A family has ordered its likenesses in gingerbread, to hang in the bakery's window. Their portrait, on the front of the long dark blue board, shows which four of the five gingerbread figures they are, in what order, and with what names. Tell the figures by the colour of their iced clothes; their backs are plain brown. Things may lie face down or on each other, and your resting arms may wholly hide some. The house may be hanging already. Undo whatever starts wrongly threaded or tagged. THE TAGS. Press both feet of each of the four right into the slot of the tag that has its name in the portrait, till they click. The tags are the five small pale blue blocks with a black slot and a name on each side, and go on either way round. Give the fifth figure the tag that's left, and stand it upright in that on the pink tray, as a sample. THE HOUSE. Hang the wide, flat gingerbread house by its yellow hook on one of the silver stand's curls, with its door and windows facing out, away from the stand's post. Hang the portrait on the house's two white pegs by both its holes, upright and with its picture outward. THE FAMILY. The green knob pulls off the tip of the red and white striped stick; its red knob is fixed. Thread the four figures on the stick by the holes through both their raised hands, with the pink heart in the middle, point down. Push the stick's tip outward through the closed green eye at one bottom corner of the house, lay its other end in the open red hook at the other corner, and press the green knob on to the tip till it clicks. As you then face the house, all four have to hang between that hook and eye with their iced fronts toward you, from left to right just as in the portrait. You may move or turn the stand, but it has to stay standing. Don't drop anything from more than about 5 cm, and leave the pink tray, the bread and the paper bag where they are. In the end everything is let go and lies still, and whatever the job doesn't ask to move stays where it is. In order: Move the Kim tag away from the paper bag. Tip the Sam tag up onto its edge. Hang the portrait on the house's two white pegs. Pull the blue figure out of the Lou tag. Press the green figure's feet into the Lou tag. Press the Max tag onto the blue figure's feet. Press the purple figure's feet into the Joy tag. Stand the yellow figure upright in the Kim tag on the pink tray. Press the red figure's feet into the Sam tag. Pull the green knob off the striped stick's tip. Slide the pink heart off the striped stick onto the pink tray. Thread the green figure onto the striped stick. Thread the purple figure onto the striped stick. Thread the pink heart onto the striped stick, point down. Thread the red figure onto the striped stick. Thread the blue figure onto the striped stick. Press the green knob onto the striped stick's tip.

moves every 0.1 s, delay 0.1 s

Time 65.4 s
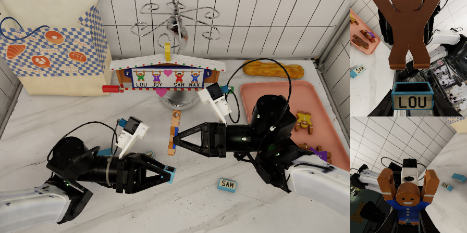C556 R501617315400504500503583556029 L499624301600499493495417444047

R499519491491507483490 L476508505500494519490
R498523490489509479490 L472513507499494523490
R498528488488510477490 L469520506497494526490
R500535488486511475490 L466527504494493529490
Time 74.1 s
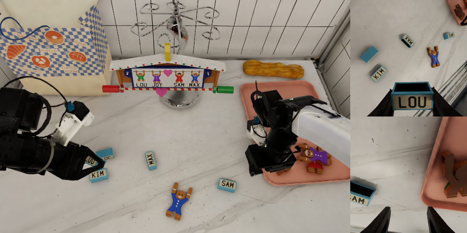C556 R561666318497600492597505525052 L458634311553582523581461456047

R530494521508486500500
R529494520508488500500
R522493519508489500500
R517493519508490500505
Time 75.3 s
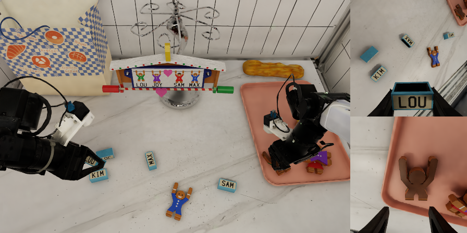C556 R577666324497600496590505543057 L458634311553582523581461456047

R503496512505497499500
R503496512505498499500
R502496512505498500500
R502496512505499500500
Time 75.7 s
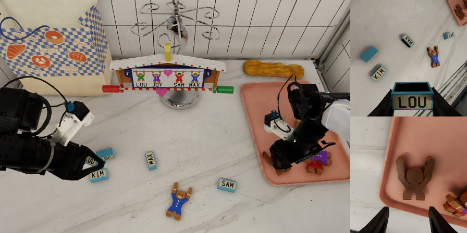C556 R578666324497600496590504544057 L458634311553582523581461456047

R502497510504499500500
R502498507503499500500
R501499503
hold
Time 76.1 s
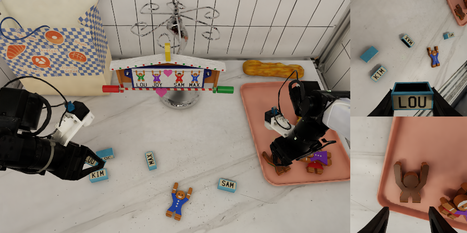C556 R578665327497600500589503545057 L458634311553582523581461456047

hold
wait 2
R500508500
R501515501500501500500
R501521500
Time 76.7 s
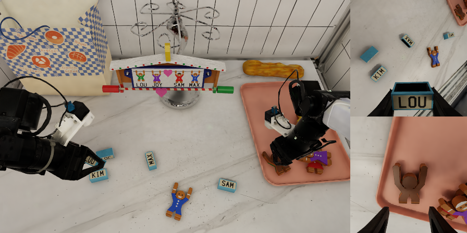C556 R578665328497600502589502546057 L458634311553582523581461456047

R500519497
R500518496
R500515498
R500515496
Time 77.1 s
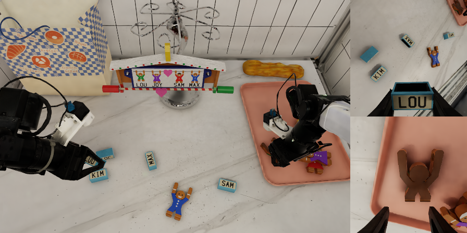C556 R578670328497600502589501545057 L458633311553582523581461456047

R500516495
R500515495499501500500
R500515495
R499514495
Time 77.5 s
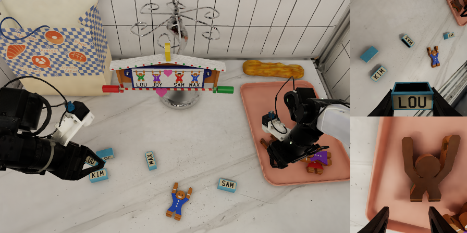C556 R578673328497600503589501545057 L458633311553582523581461456047

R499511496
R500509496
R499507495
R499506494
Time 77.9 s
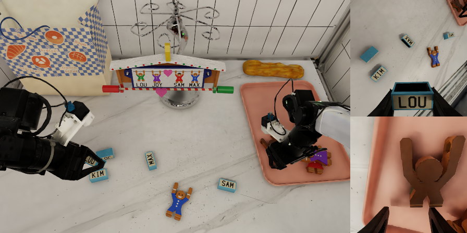C556 R578674329497600503589501545057 L458633311553582523581461456047

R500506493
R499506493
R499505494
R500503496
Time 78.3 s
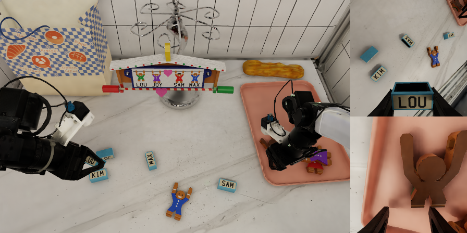C556 R578675328497600502589501545057 L458633311553582523581461456047

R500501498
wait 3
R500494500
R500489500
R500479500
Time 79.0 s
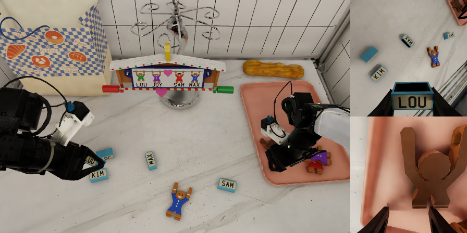C556 R578676327497600501589502545057 L458633311553582523581461456047

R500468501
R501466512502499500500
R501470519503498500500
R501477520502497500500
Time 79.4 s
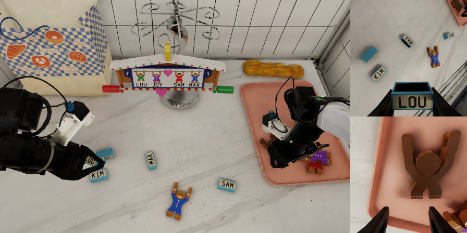C556 R578669330497600502589502545057 L458633311553582523581461456047

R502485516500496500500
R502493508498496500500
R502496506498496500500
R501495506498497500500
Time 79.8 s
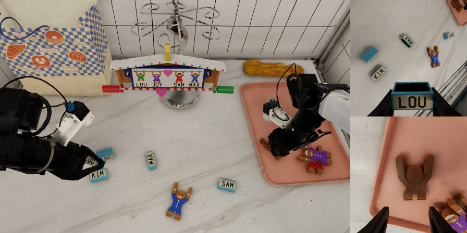C556 R579667335497600503589501546057 L458633311553582523581461456047

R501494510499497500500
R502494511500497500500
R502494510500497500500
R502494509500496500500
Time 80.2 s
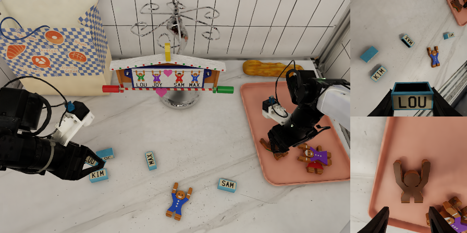C556 R579666337497600502588501547057 L458633311553582523581461456047

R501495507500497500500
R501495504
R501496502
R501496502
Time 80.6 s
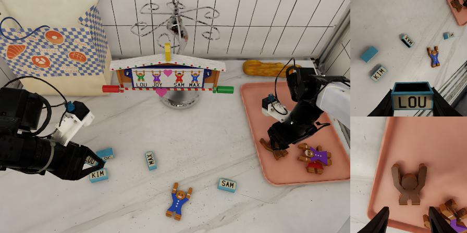C556 R579666339497600502588501548057 L458633311553582523581461456047

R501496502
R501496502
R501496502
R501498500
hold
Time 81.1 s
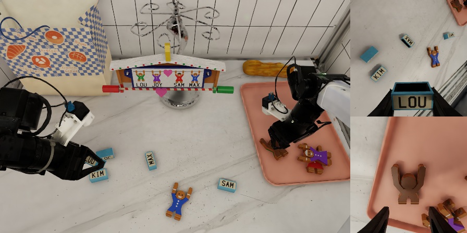C556 R579665340497600502587501549057 L458633311553582523581461456047

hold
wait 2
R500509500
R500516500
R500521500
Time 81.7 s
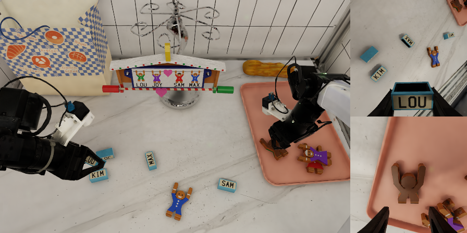C556 R579666339497600502587501550057 L458633311553582523581461456047

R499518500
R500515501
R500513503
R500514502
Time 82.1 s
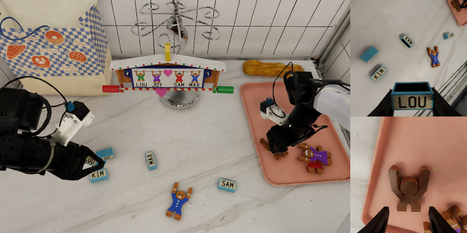C556 R579670339497600501587502550057 L458633311553582523581461456047

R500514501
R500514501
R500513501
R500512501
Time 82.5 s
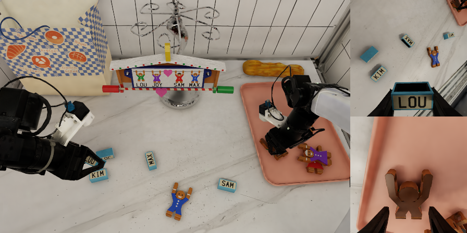C556 R579674339497600501587502550057 L458633311553582523581461456047

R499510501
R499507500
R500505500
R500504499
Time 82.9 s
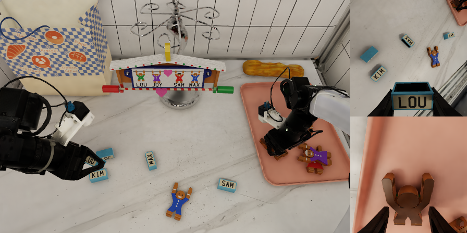C556 R579675339497600502587502550057 L458633311553582523581461456047

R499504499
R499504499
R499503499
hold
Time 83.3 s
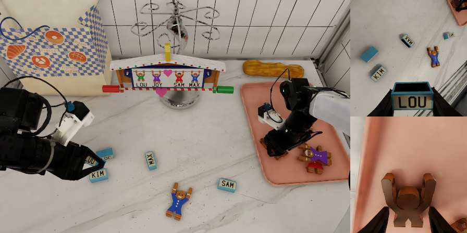C556 R579676339497600502587502550057 L458633311553582523581461456048

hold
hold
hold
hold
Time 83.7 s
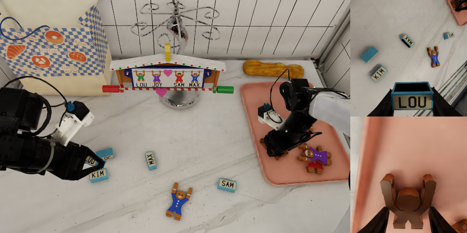C556 R579676339497600502587501550057 L458633311553582523581461456048

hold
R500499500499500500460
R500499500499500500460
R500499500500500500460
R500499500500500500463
